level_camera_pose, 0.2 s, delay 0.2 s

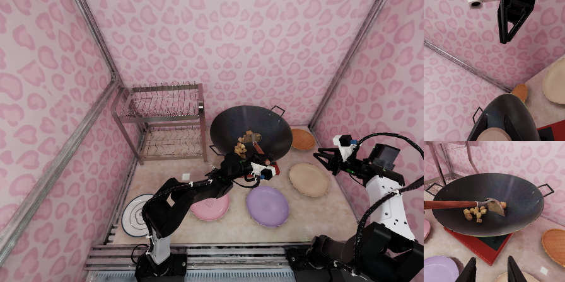R 413 580 430, -62 28 73, 77 2 64, 30. L 219 602 427, 93 -6 36, 24 84 -48, 18. Camera 871, -2 75 66, 100 3 0
R603645357438528573577502564030 L555650357593494536524584452018

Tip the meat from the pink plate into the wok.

R603645357438528573577502564031 L554650364590495543527585455000
